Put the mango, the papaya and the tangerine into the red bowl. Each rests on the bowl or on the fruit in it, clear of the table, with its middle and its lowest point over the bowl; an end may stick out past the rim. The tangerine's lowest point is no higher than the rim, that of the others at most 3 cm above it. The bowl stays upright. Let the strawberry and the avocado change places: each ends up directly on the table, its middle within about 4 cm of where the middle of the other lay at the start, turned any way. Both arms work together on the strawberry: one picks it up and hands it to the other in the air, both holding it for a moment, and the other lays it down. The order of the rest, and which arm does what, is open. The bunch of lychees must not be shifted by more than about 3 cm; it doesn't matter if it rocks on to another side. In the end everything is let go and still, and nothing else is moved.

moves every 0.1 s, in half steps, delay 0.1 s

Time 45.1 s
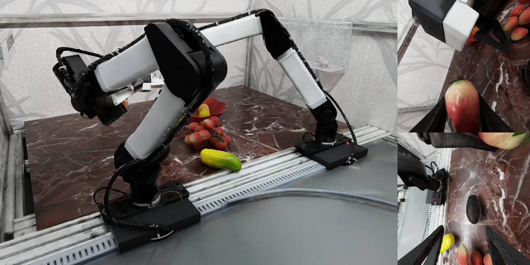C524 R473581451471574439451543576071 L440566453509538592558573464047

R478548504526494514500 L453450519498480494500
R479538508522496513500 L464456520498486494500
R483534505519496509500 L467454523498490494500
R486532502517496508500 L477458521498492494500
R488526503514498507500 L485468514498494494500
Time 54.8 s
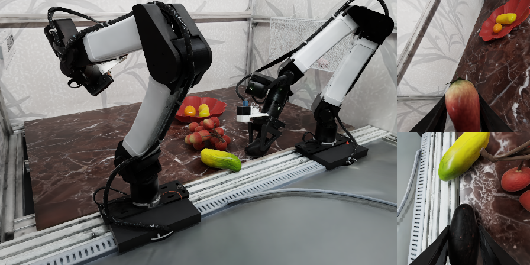C524 R543603453463581454454527584047 L429550460498539592564571471047

hold
hold
hold
R502500501500498500521
R501500502500498500521
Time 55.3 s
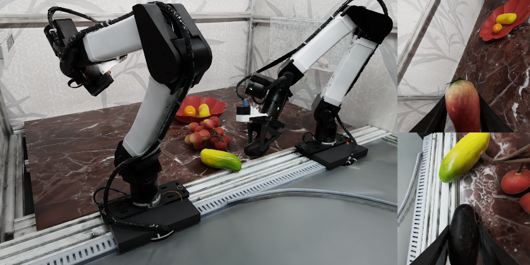C524 R543603453462580453453527584055 L429550460498539592564571471047

R501498502500498500513
R496494501
R498492501
R498494499
R497476505 L515514494495502497500
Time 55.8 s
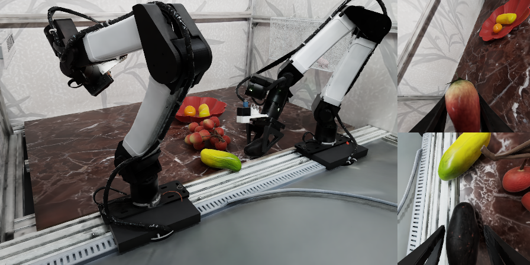C524 R544604453463580453453527584067 L429550460498539592564571471047

R497460513 L528530488492504492500
R492436523 L545550482484506486500
R489422528 L562572475476508481500
R488422532498510501500 L568588469471510475500
R487426537495522497500 L566598466466510472500
